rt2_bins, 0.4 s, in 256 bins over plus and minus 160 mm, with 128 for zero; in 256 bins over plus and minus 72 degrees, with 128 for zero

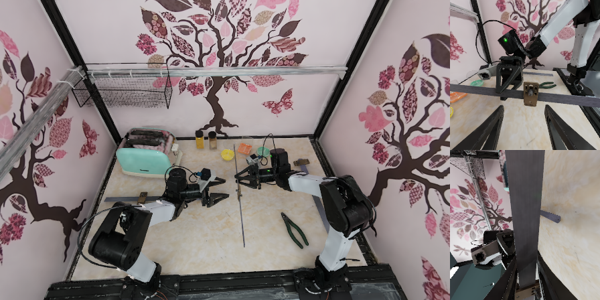R 347 -21 158, 2 97 -22, -4 -22 -97, 27. L 284 43 186, 14 -99 -9, -99 -15 3, 60. Camera -147 64 889, 67 -3 -74, -3 -100 2

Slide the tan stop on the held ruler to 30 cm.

0 128 128 128 128 128 128 255 127 128 128 128 128 128 83
